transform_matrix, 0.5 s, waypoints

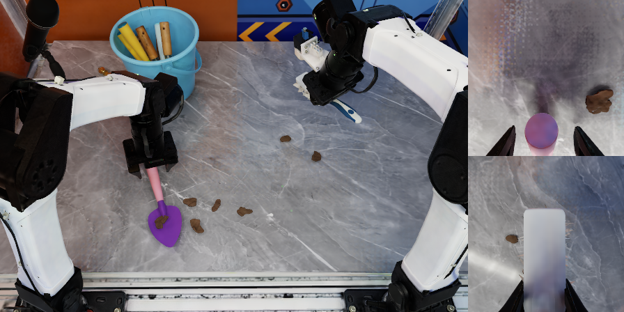R 408 -191 154, 33 2 -94, 50 -85 16, 32. L 299 183 26, -5 9 -99, 34 -94 -11, 58. Camera -116 4 720, 55 -1 -84, -1 -100 0
right matrix: 0.800 0.499 0.333 0.408 0.524 -0.852 0.018 -0.191 0.293 0.160 -0.943 0.154; gripper: 0.032
left matrix: 0.941 0.335 -0.054 0.299 0.339 -0.936 0.094 0.183 -0.019 -0.106 -0.994 0.026; gripper: 0.058

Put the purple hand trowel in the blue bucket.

right matrix: 0.800 0.499 0.332 0.408 0.524 -0.852 0.017 -0.191 0.292 0.160 -0.943 0.154; gripper: 0.000
left matrix: 0.940 0.335 -0.062 0.296 0.340 -0.936 0.096 0.185 -0.025 -0.111 -0.993 0.021
